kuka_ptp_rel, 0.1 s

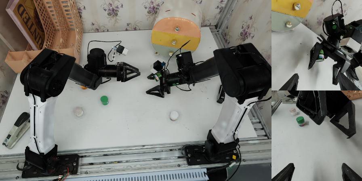R joints 9 108 44 6 -61 -46, 312 -97 58, 11 90 -42, 98 -17 -11, 80. L joints -27 129 61 53 64 -26, 360 -42 98, -1 -99 -11, -78 -6 62, 68. Camera -122 -8 718, 53 -3 -85, -7 -100 -1

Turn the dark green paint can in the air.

R: PTP_REL {A1 -0.57, A2 0.38, A3 -0.29, A4 4.37, A5 -1.29, A6 4.19}
R: GRIP(83.6)
L: PTP_REL {A1 -0.15, A2 0.43, A3 -0.18, A4 2.92, A5 -1.32, A6 -7.94}
L: GRIP(61.9)
